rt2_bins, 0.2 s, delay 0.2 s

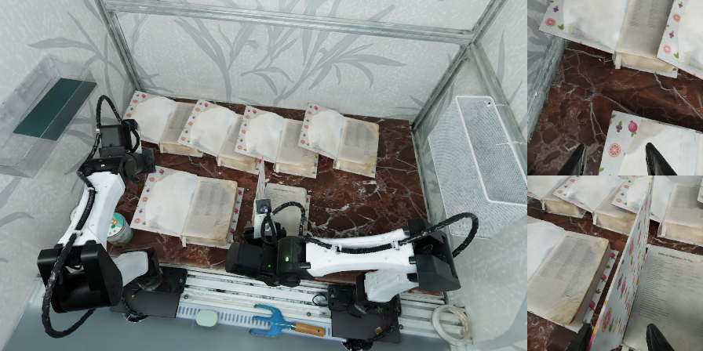R 129 9 185, 79 27 -55, 27 -96 -8, 44. L 300 370 184, 64 14 -76, 21 -98 0, 45. Camera -183 -19 918, 54 3 -84, 9 -100 2

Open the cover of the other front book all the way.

0 129 109 119 152 137 119 134 128 128 128 128 128 128 134
